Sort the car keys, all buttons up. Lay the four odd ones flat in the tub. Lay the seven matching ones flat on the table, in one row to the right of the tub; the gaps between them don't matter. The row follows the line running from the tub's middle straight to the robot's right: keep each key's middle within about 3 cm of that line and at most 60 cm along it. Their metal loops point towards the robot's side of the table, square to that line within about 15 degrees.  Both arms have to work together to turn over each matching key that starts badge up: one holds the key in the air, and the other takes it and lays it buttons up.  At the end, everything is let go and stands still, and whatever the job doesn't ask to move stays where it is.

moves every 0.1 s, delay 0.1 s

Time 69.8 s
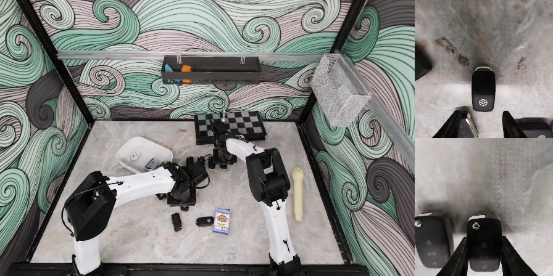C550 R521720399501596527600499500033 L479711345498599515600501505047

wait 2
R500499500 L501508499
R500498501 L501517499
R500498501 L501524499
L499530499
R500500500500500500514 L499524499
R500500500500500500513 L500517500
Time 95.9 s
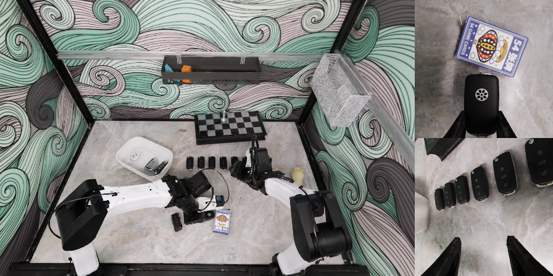C550 R529702375457570557578560485051 L495709331533594503518496402032

R437446480513498560500 L492466522483466465490
R441443480512495557500 L498464523480465460490
R447444484512494550500 L503460524478467456490
R454449484511494544500 L505457525476469454490
R462452488511495534500 L506454526473472453490
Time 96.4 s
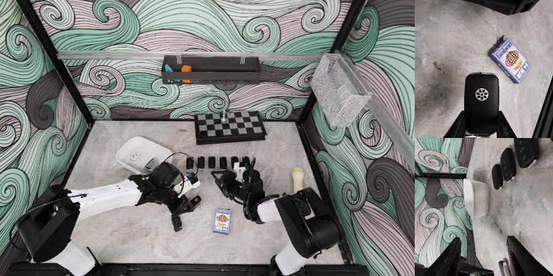C550 R505696365425526560523596487051 L486703339566575505554457428032

R468455491511496526500 L506452526472475452490
R482462495510499517500 L505451525470479452490
R492471498508500511500 L504450525470483452490
R499479501507501507500 L504453523471489455490
R500484501506501504500 L503456520473493458490
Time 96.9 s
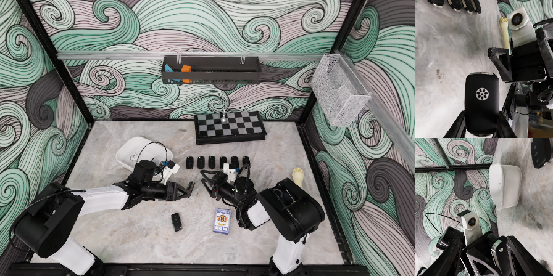C550 R496688362419509558505600492051 L484697348591541510542414470032

R500487500505500503500 L503455516478496463490
R499489500505500502500 L503455513483499467490
R499490499505499502500 L504457509491500475490
R499493499504500502500 L505463505496501481490
R499496499 L503468503501501487490
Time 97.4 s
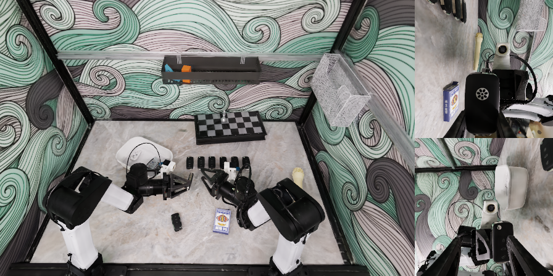C550 R496685363420503559501600496051 L486690354599509511508400504032

L501475502503501491490
R500502499 L500481502504500494490
R500503500 L500484502504500496490
R500504500 L500487503504500497490
R500503500 L500488503504500497490
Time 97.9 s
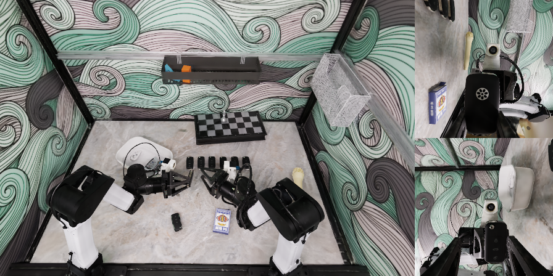C550 R496684363419502559501600498051 L486687355599504511503400505032

R500503500 L500489503504500497490
L500490502504500498490
L500494501
L500497501
L500497501
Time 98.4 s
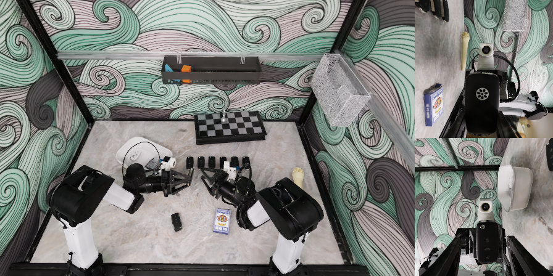C550 R496685363420502559501600497051 L486685355599501510501400503032

L500498500
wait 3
R492501500
R484502501
R478501503
R477498507
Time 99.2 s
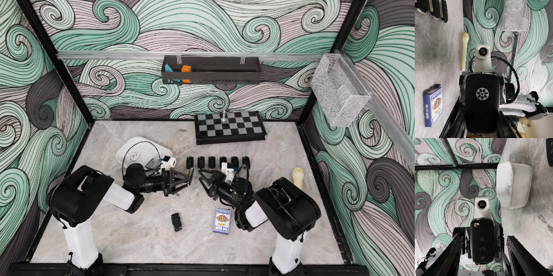C550 R493686362419503558502600496051 L486684355599501510501400502032

R484497509
R490499508
R495501506
R497501505
R498500504
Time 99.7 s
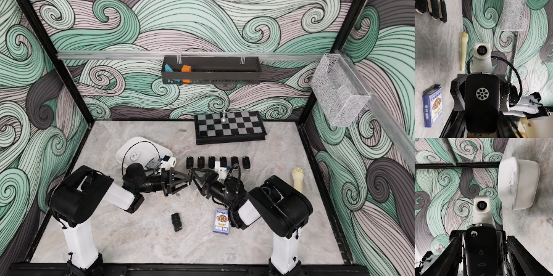C550 R487686363419503559501600497051 L486684355599501510501400501032

R499499504
R499499503
R498499503
R499499502
hold
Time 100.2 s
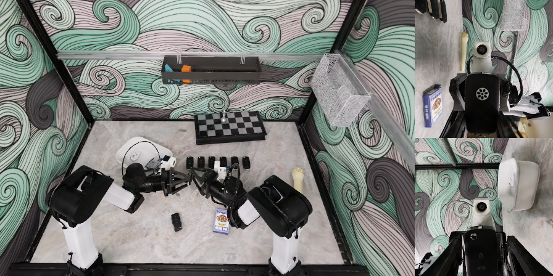C550 R487686364420503559501600497051 L486684355599501510501400501032

R500500500500500499460
R500500500500500499460
R500500500500500499468
R500500500500500499468
R500501500500500499468
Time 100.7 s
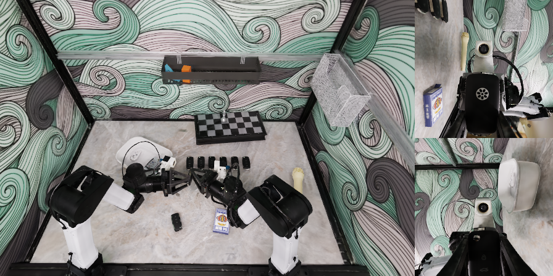C550 R487685364420503559501600497033 L486684355599501510501400502032

hold
L499500501500500500519
L499500500500500500519
R509501499 L493500501500500500517
R517495498 L487500502
R531496503502501495490 L485501501500500502500
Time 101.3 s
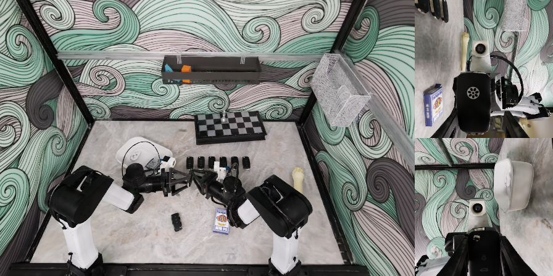C550 R487688364420506559504600495033 L485685355599501511501400502050

R543499510502503489490 L487503498500499504500
R551503519502503479490 L492506492499499509500
R553512522501503470490 L493512490497498514500
R555523526498501461490 L493519489496495521500
R556528529495499455490 L492527488494492527500
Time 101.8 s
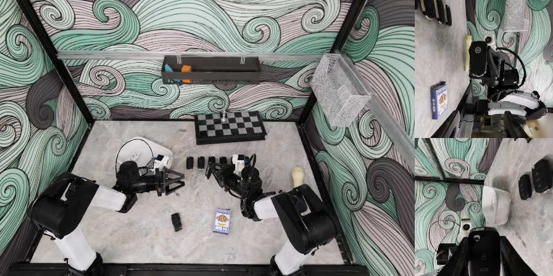C550 R507687373429521568525597496033 L481682354599507513508400498050

R561535531492497449490 L491538484491489535500
R566541530489495445490 L491545480489488541500
R570546529485492443490 L488550479489485548500
R573553529481491441490 L484550478490483554500
R574558527478488443490 L479552477490481558500
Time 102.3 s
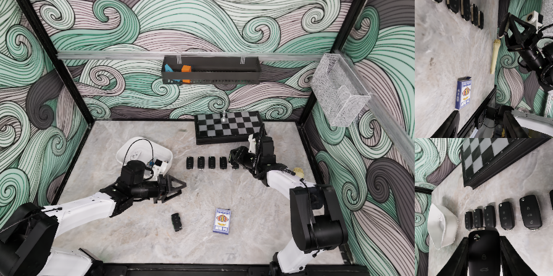C550 R533692392456561566577563492033 L481687346587544523545410502050

R575557525476487444490 L474552476490479561500
R566553519478488454490 L468550477491478562500
R558549514480489463490 L465549478492477563500
R539545503485493476490 L461547480493477559500
R525540499491496486490 L460541480495478554500
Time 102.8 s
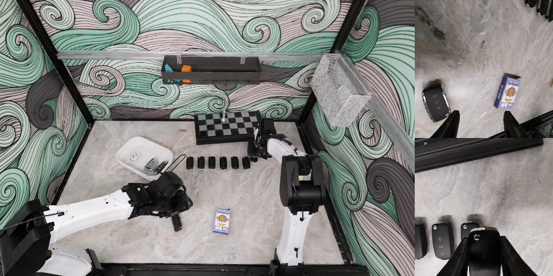C550 R556709405494589545600508496033 L483700335539588528588456516050

R514532496495498493490 L461532485497481543500
R508525499498500497490 L465524488499485533500
R506520500 L470514494500489522500
R505517501 L476507497501492515500
R504514501 L483502500501494511500
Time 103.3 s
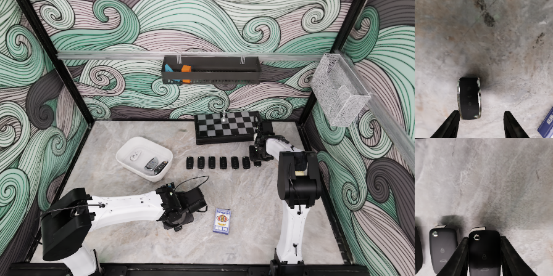C550 R560716404501592539600499501033 L476710330499596527595493529050

R504512501 L487502500501495509500
R504512500 L488502500501496508500
R504513500 L489503499500497508500
R503511499 L490503499500497507500
R503507500 L493502499500498505500
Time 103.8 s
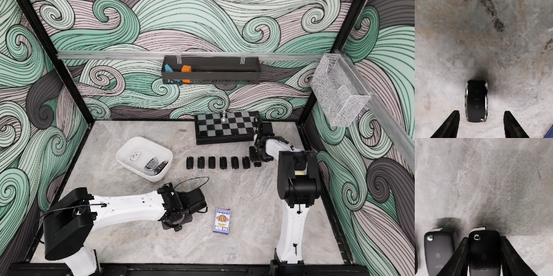C550 R560719404501592539600498501033 L474711330493596528594497533050

R501502501 L495501499500499503500
L497500499
hold
hold
hold
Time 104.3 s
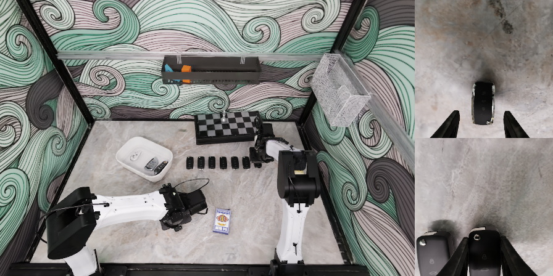C550 R561720405501592539600499500033 L472711330489595527594501534050

hold
R500500499500500501514 L501508500500502499500
R500500499500500501513 L501516500500503499500
R500493499500500500512 L501524500500503500500
R500487499 L500530499499503500500
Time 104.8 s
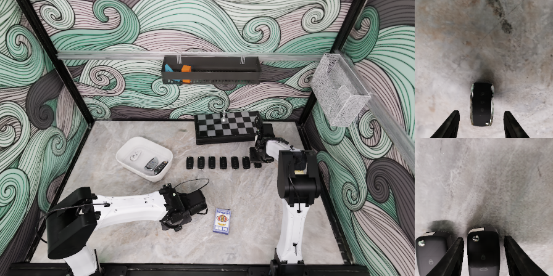C550 R561720405501592539600499499045 L472713330489595528594501534050

R499477499 L501524500
R499467499 L502517501
R499456494503499500500 L503510501500502498500
R499448488506499500500 L502508500
R499445479509499500500 L500507499
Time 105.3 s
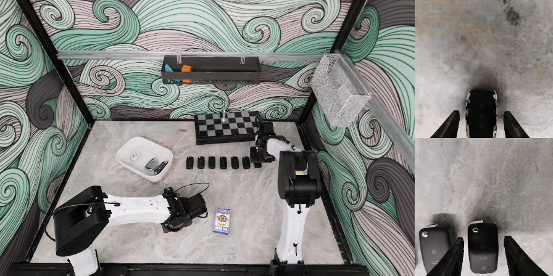C550 R561716403501593537600499499045 L473719330489595528594501533050

R499450472509499500500 L499507499
R500463475507500500500 L498507498
R499472483506500500500 L498506498
R499481493505500500500 L498505498
R499486497504499500500 L500503499
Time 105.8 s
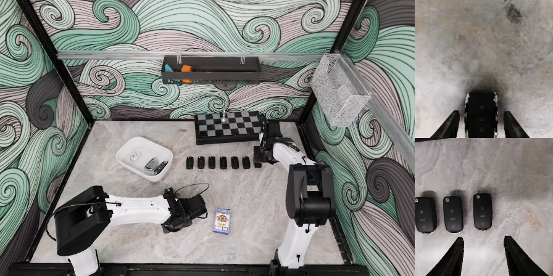C550 R561703393501590544600499499045 L472720330489595528595501532050

R499487501504499500500 L500501500500501500460
R499486501504499500500 L500501499500501500460
R499486502504499500500 L500499499499500500469
R499486501504499500500 L500497499500500500469
R499487501504499500500 L500488499500500500469
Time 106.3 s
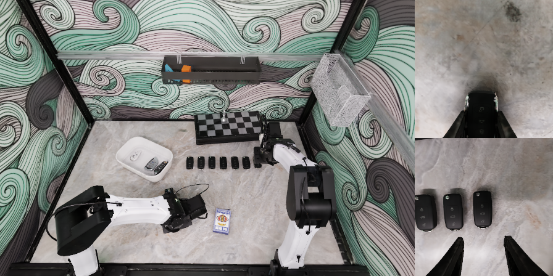C550 R561703393501590544600499498045 L473720330490595528595501532032

R499491501 L500480499
R499496501 L496464505499501500490
L494449513500502499490
L485438530500508497490
L473437544499512498490
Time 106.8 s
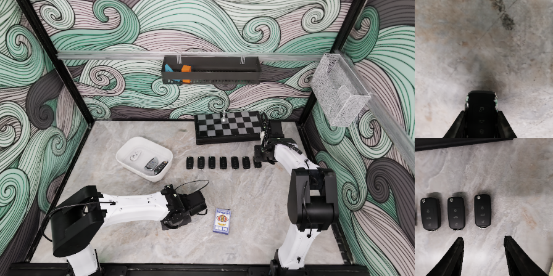C550 R561699394501588547600499498045 L472713332490596527595502530032

L461445554498519500490
L459453558498525501490
L460461559498530501490
L462464562499533500490
L465470565500535499490
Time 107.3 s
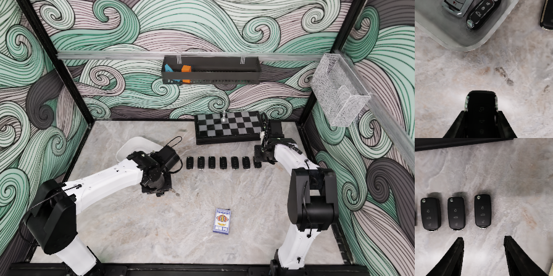C550 R561699394501588547600499499045 L455696357495596526599501514032

L465478567500536500490
L466489567500536500490
L466494567501536499490
L469502564502534498490
L471509561503532498490
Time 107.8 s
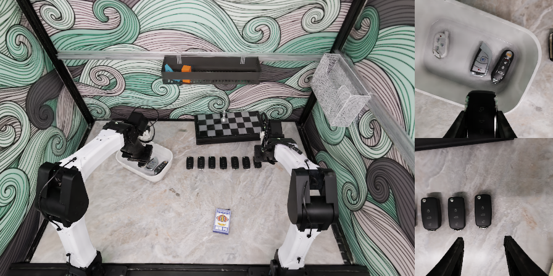C550 R561699394501588547600499499045 L436692385504597525598501481032

L481520548503527497490
L488527537503521497490
L497536523504514497490
L504540519506510496490
L507536515507506496490
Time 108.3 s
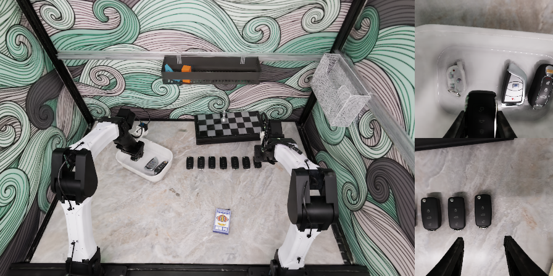C550 R561699394501588547600499499045 L425709399510598519590500457032

L507532515507503496490
L506520516507502496490
L506511517507501496490
L505502515507501496490
L505498512506500497490
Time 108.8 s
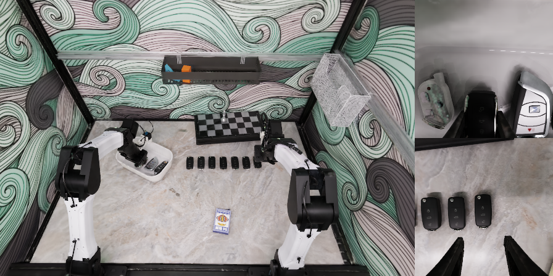C550 R561699394501588547600499499045 L426720400511597520589500455032

L505498509504500497490
L504498507503500497490
L503498506503500497490
L503498506503500497490
L504498505502500497490
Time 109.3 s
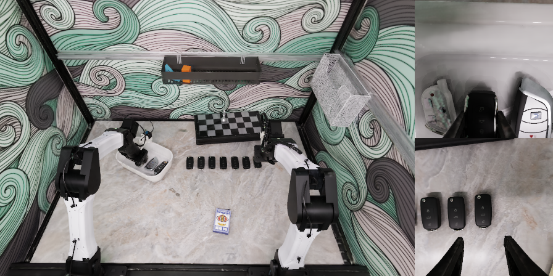C550 R561699394501588547600499499045 L426720401512597523589500454032

L503498504
L502498502
L501498502
L501499501
L500499501
